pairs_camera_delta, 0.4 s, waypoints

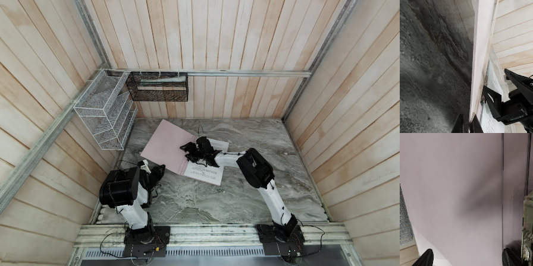R -95 113 990, -79 -2 62, 40 74 53, 68. L -208 192 923, 35 -47 81, 47 -66 -58, 8. Camera 876, 1 -65 -76

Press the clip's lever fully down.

R: position x=+1 y=+15 z=-1 rotation rx=-0.3 ry=+2.0 rz=+2.7 grip=+1 | L: position x=+0 y=+0 z=+0 grip=-6
